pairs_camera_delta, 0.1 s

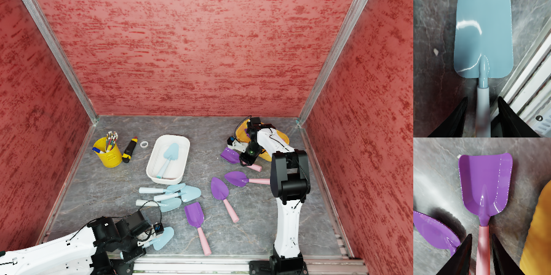R 176 111 1015, -18 55 82, 54 -64 55, 28. L -241 401 802, 15 56 81, 43 70 -56, 48. Camera 892, 1 -63 -78

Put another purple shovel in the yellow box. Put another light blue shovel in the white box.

R: position x=+3 y=+6 z=+11 rotation rx=-0.5 ry=+0.9 rz=-0.5 grip=-28 | L: position x=+2 y=+0 z=+1 rotation rx=+0.1 ry=+0.4 rz=-0.4 grip=-42
